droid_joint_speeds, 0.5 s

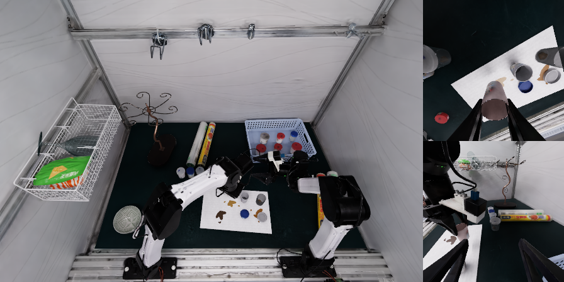R joints 1 107 44 50 -78 -11, 365 -132 148, 18 98 -4, 98 -18 -3, 81. L joints -51 114 97 -63 -3 -16, 274 -18 101, 14 -11 -98, -57 -82 0, 38. Camera -83 62 905, 62 0 -78, -1 -100 -1

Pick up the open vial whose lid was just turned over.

[0.64, 0.56, 0.40, 0.67, 0.25, 0.40, 0.19, 0.81, -0.58, -0.62, 0.50, 0.70, 0.48, 0.71]
